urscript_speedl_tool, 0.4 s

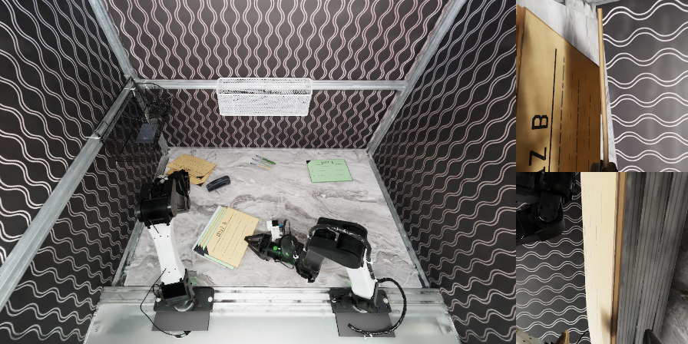R -30 815 307, -91 18 38, 17 98 -7, 46. L -368 823 658, -25 26 93, 11 -95 29, 3. Camera 879, 0 78 63, 100 0 0

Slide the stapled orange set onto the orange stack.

speedl(in_tool([0.000, 0.000, -0.001, 0.00, 0.00, 0.00]), a=5) # right
rq_move(127) # right
speedl(in_tool([0.004, 0.002, 0.000, -0.01, 0.01, 0.00]), a=5) # left
rq_move(255) # left
